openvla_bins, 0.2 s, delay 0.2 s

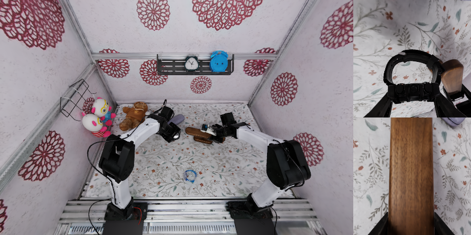R 215 116 843, -42 26 87, 27 -88 39, 51. L -4 115 813, 46 43 78, 65 -76 4, 53. Camera 799, 0 -64 -77

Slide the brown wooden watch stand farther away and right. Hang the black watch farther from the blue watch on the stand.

128 128 128 128 128 128 108 130 122 131 121 123 118 114
